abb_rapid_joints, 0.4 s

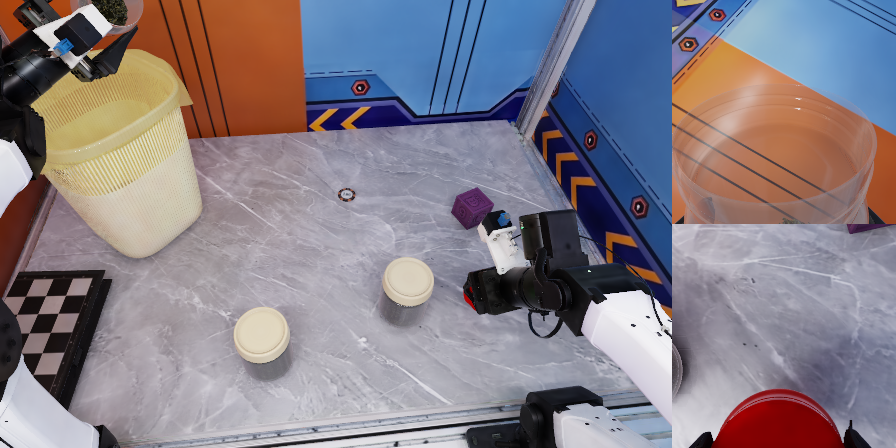R joints 2 51 31 -37 -5 -6, 235 -284 90, 54 10 -84, 16 -99 -1, 66. L joints 9 99 86 36 50 45, 492 248 453, 70 -67 25, -15 -47 -87, 73. Camera -108 13 714, 62 -7 -78, -11 -99 1
T_ROB_R: MoveAbsJ [2.1,51.5,30.7,-36.7,-5.1,-6.4], vmax, fine, tool0;
T_ROB_R: g_MoveTo 66.2;
T_ROB_L: MoveAbsJ [9.2,98.9,86.3,35.6,50.4,45.3], vmax, fine, tool0;
T_ROB_L: g_MoveTo 72.8;

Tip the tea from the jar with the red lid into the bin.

T_ROB_R: MoveAbsJ [1.9,56.1,17.5,-12.3,-0.4,-0.5], vmax, fine, tool0;
T_ROB_R: g_MoveTo 25.6;
T_ROB_L: MoveAbsJ [20.2,115.0,101.9,42.3,50.0,55.3], vmax, fine, tool0;
T_ROB_L: g_MoveTo 32.6;
